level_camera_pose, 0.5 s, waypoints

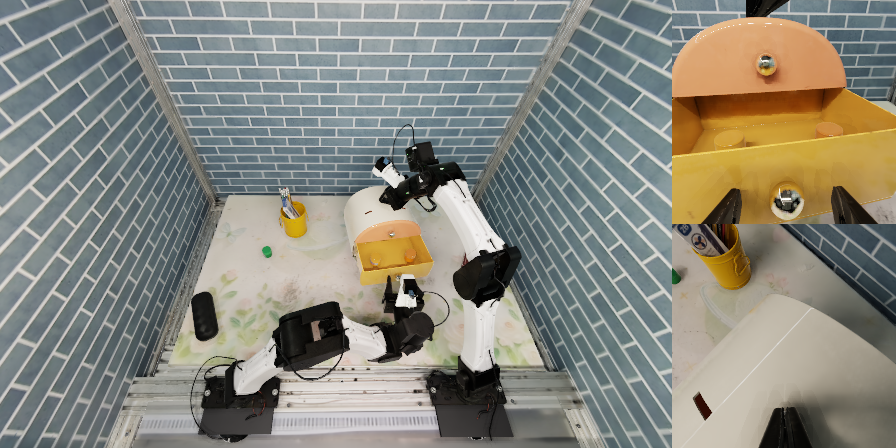R 155 617 616, -50 76 41, 65 2 76, 0. L 194 728 390, 3 3 100, 100 -1 -3, 55. Camera 881, 1 77 64, 100 -1 0
R539654404450576541565502576000 L548682348503503600600499497055

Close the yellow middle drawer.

R538656405448574543565501576000 L545687366497504600600502503056
